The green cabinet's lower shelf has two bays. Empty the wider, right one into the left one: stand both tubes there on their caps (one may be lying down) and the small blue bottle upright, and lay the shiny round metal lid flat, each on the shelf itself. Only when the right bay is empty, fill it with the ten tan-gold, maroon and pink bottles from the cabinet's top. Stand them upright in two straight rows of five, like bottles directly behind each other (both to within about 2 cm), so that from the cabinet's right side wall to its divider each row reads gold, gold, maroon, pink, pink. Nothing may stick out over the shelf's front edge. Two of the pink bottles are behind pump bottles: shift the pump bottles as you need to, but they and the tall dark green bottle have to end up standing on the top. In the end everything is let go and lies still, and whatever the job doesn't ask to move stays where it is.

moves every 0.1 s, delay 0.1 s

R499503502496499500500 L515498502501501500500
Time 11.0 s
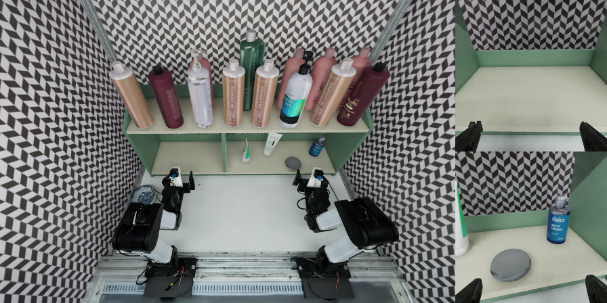C551 R592691369519506598598499481095 L440695371498513599600501502095

R497507503493498500500 L529495504502502499500
R496507505490497500500 L541493505503503499500
R495505507490497501500 L541490506505502498500
R495506507489497501500 L537487507506500498494
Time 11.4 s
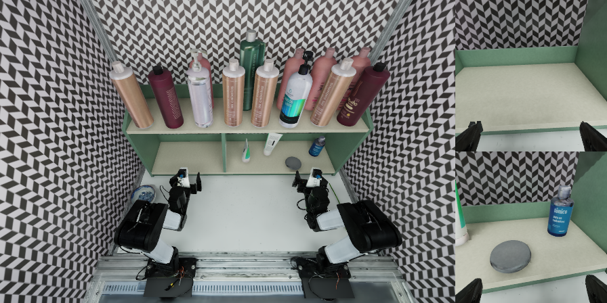C551 R592694369517514598598497483095 L451696371504514599600502496095

R495510506488497501500 L537486507506500497494
R496512506487497502500 L537483507506500496494
R496511506487497502500 L538483506506501496500
R497510506487497502500 L538485506506501496500
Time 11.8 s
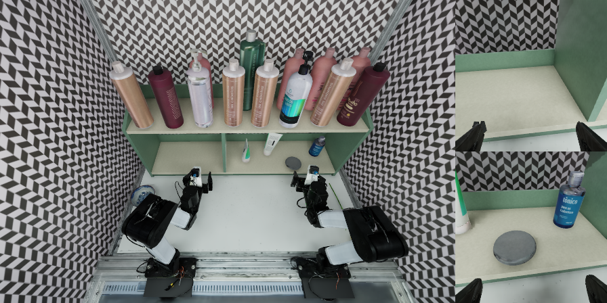C551 R590697371514526596599495487095 L466695372509512599600502490087

R496509505488497502500 L538488505505501497500
R497509505488497502500 L539488505505501497500
R497508505488497503500 L540486505505502496500
R497506505488497503500 L540486505505502496494
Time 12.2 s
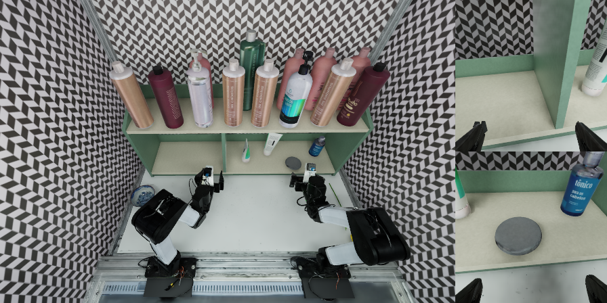C551 R589702372510540591599494491095 L482693373515509598599502484086

R496505505489497503500 L541487505505502497494
R496506505489498503500 L541489504504503497495
R496507505488498503500 L541490504504503498500
R497508506488498503500 L541490506504503498500
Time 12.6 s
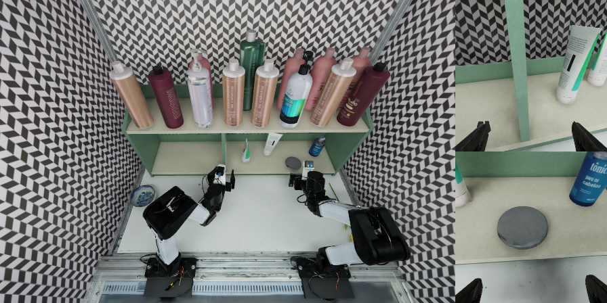C551 R587704374507551586600495495095 L496691373521506598598501479079

R498510506488498503500 L538492507503503499500
R499510503490499503500 L528494506
R498511506489499503500 L522495508502501500500
R497510510488498503500 L519496510
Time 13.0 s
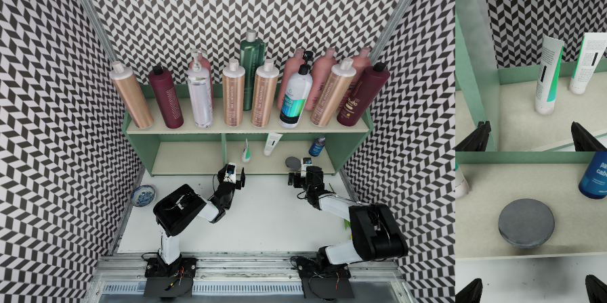C551 R587706375505559581600496497095 L505689375524503597597499476079

R497509513489498503500 L519496511501501501500
R497508511490499503500 L517496509
R498508506491499502500 L514497507501501501500
R499506504493499502500 L511499504
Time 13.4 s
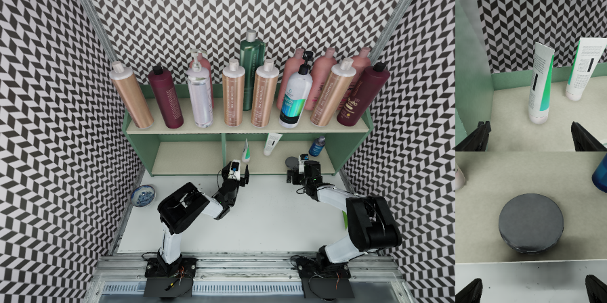C551 R586709379502567574600498499095 L510687378525501597597499475079

R500503505495500502500 L510501505
R501501508497500501500 L509500507
R500500511498500501500 L509498509
R500499512498500501500 L508498509
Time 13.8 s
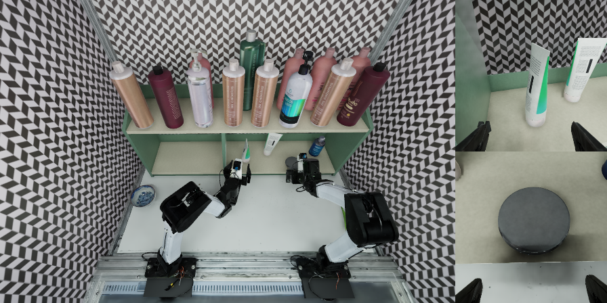C551 R585711380501571570600498500095 L512687380525501597597499475079

R501498510 L505499508
R501498507 L504500506
R502498504 L503501504
R502498503 L504500503
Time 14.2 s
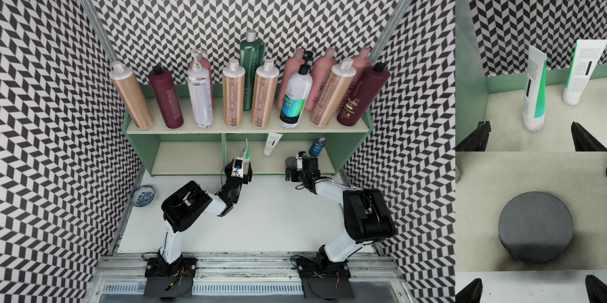C551 R585711382501572569600499500095 L513687381525501597597499475079

R502498504 L504500503
R502498504 L504499503
R501498504 L503500502
R500498502
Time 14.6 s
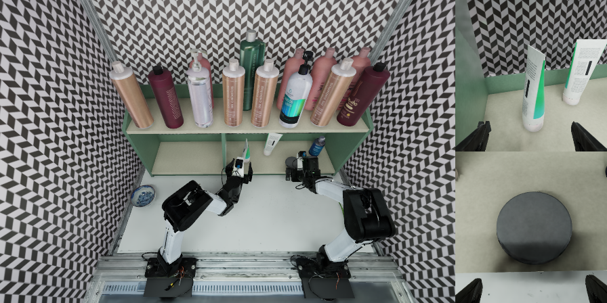C551 R585711382501572569600499500095 L514687381525501597597500475079

hold
hold
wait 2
R501508512 L505499514501501500500
R501517524 L509498528
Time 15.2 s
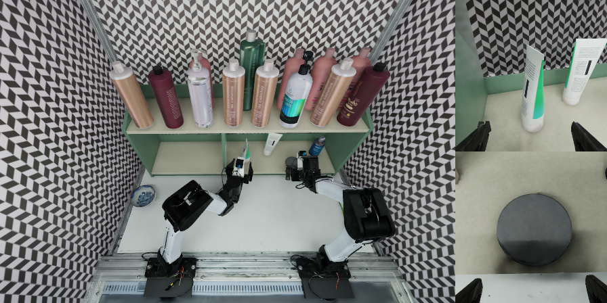C551 R585711383500572569600499500095 L515687382526501597597500474079

R501516531 L511498539
R501508529 L509499539
R500500500500500500500 L500500500500500500500
R500500500 L500500500
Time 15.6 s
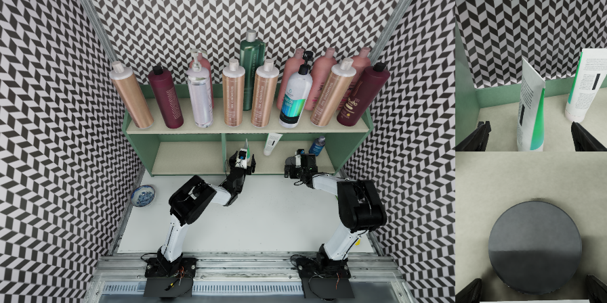C551 R585715389500573568600500499095 L518685393525499597597499475079

R500501490 L497500497
R500501491 L499489502502499498500
R500501492 L499489501502499498500
R500501491 L499492500
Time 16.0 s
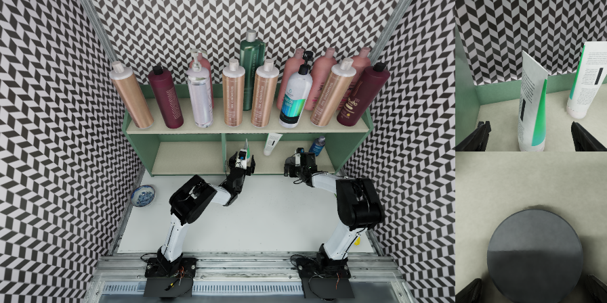C551 R585715390500573569600500499095 L518688393525501597597500475079

R500501492 L498492500
R500501492 L498492500
R500501493 L498493500
R500501495 L498493500
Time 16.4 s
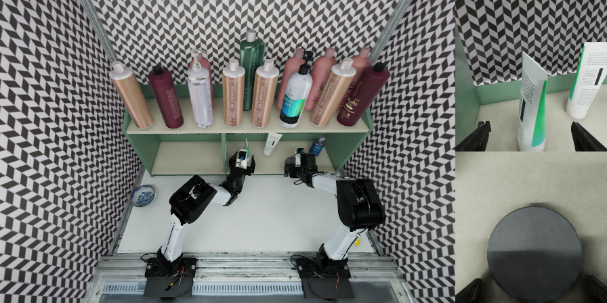C551 R585715389500573569600500499095 L518687393525500597597500475079

R500501497 L498493500
R500501498 L499493500
L499493500
L499494500
L499494500
L500494499
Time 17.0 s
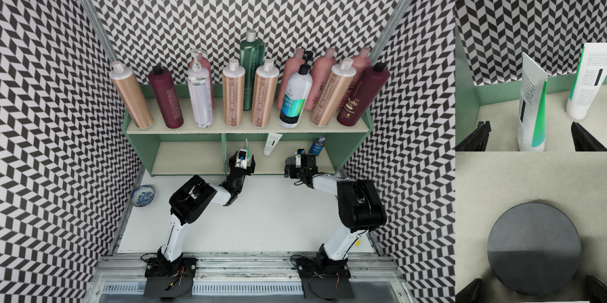C551 R585715388500573569600500499095 L518687393525500597597500475079

L500496499
L500498500
hold
hold
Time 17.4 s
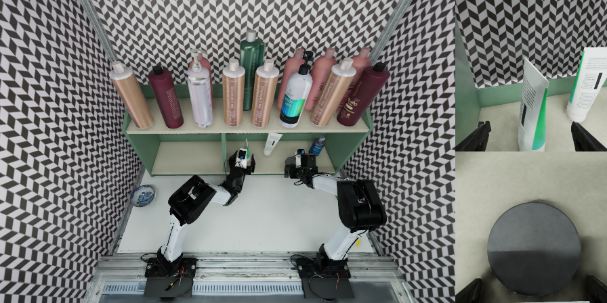C551 R586715388500573568600500499095 L518685393525499597597499475079

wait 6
R500499507 L502502509
R501497515501500499500 L505504518
R501498520 L507507523
R501498524 L506520523496501503500
R501499524503500500500 L504531521493502506500
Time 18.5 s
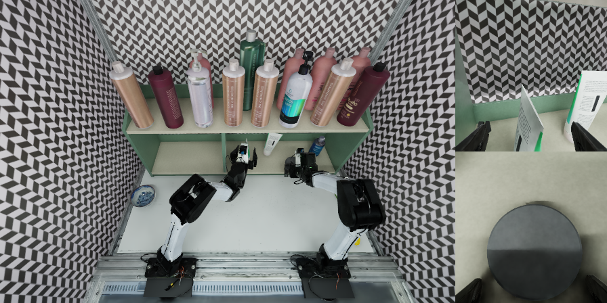C551 R585715390500574567600500500095 L520679397524492597597496476079

R501499522503500500500 L505532517493502506500
R501499518503500500500 L506529511493503506500
R502499517 L506528509494503505500
R502500515 L505528509494502505500
